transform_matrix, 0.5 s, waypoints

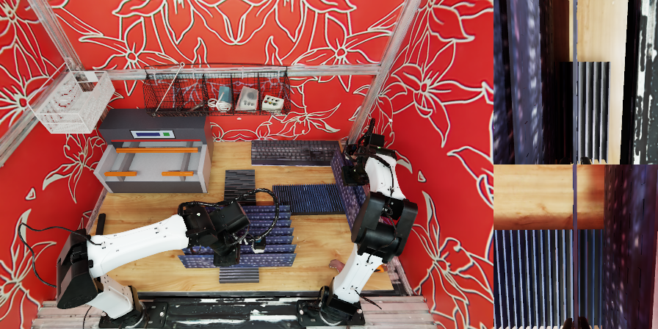R 404 -438 135, 33 -1 -94, 1 -100 1, 4. L 133 -19 135, 0 -32 -95, -100 1 0, 4. Camera -125 -60 873, 64 1 -76, -1 -100 -2
right matrix: 0.944 0.006 0.330 0.404 0.009 -1.000 -0.007 -0.438 0.330 0.010 -0.944 0.135; gripper: 0.004
left matrix: -0.005 -1.000 0.000 0.133 -0.947 0.005 -0.322 -0.019 0.322 -0.001 -0.947 0.135; gripper: 0.004

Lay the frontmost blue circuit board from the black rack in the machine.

right matrix: 0.957 -0.005 0.289 0.398 -0.008 -1.000 0.009 -0.433 0.289 -0.011 -0.957 0.167; gripper: 0.016
left matrix: -0.008 -1.000 -0.014 0.131 -0.952 0.012 -0.305 -0.014 0.305 0.011 -0.952 0.144; gripper: 0.000
